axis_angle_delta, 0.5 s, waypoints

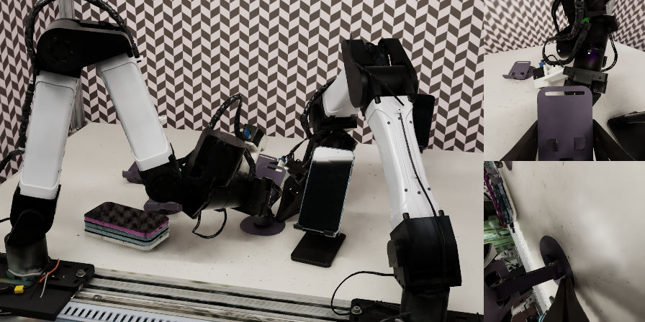R 283 -58 13, -56 52 -64, 45 -46 -77, 0. L 255 -26 77, 87 -38 -31, -41 -91 -1, 58. Camera -780 -223 562, 90 21 -38, 22 -97 0

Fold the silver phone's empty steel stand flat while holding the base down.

right position: 0.5 -1.1 -2.4; rotation: -0.71 -0.58 0.40 5.0
left position: -0.9 1.5 -2.2; rotation: 0.46 0.88 0.09 15.6; gripper: 4.1
